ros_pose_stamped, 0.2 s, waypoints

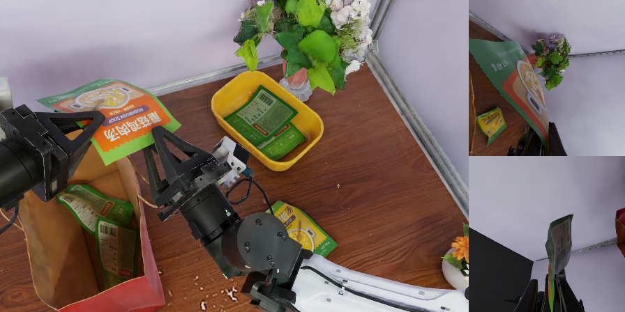R 412 20 353, 90 33 28, 5 57 -82, 25. L 437 85 390, 53 -78 -33, 2 -38 92, 6. Camera 154 -3 774, 44 -14 -89, -31 -95 -1
right_pose: {position: {x: 0.4123, y: 0.0198, z: 0.3528}, orientation: {x: -0.380, y: 0.462, z: -0.268, w: 0.755}}
right_gripper: {position: 0.0248}
left_pose: {position: {x: 0.4369, y: 0.0851, z: 0.3905}, orientation: {x: 0.800, y: 0.163, z: 0.226, w: 0.532}}
left_gripper: {position: 0.0062}

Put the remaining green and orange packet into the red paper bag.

right_pose: {position: {x: 0.4008, y: 0.0165, z: 0.3470}, orientation: {x: -0.387, y: 0.462, z: -0.270, w: 0.751}}
right_gripper: {position: 0.0301}
left_pose: {position: {x: 0.4358, y: 0.0841, z: 0.3921}, orientation: {x: 0.798, y: 0.158, z: 0.227, w: 0.536}}
left_gripper: {position: 0.0002}
